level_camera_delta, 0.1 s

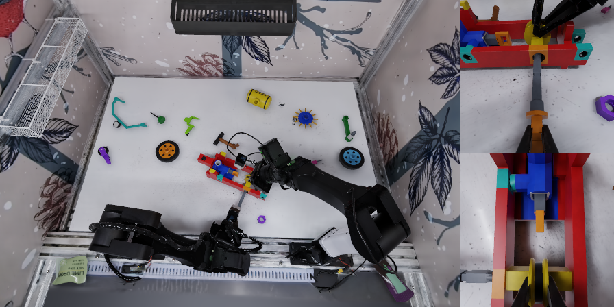R 68 852 335, -47 86 21, 41 0 91, 16. L 3 874 204, 33 49 81, 91 4 -40, 10. Camera 908, -1 89 45, 100 1 0

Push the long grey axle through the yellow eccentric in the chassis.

R502501500500501499484 L501501500499500499490
